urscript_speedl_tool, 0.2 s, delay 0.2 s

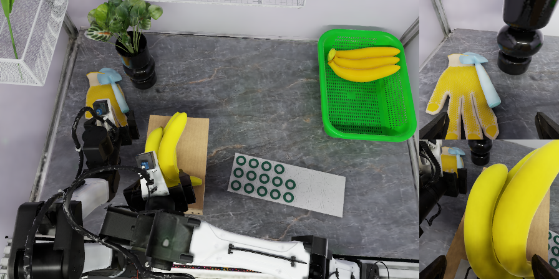R -107 678 152, -12 66 74, 97 -7 22, 91. L -269 809 365, -7 40 91, 100 0 7, 91. Camera 901, 0 94 34, 100 0 0

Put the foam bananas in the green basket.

speedl(in_tool([0.002, -0.003, 0.075, 0.01, -0.01, 0.01]), a=5) # right
rq_move(0) # right
speedl(in_tool([0.000, 0.000, 0.000, 0.00, 0.00, 0.00]), a=5) # left
rq_move(0) # left
